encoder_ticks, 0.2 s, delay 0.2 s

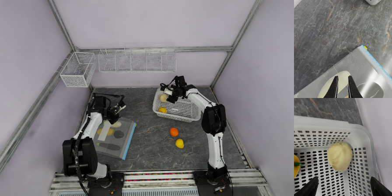R joints 16 129 113 -38 -10 -56, 546 -114 127, 51 33 -79, 85 -33 41, 87. L joints 4 85 61 -37 25 51, 356 258 140, 45 -39 -80, -77 -62 -13, 17. Camera -116 78 886, 64 -2 -77, -2 -100 0
2230,3510,3328,1616,1935,1413,87,2097,3016,2736,1625,2334,2629,17

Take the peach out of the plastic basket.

2229,3537,3343,1592,1947,1399,88,2095,3072,2688,1892,2484,2746,24
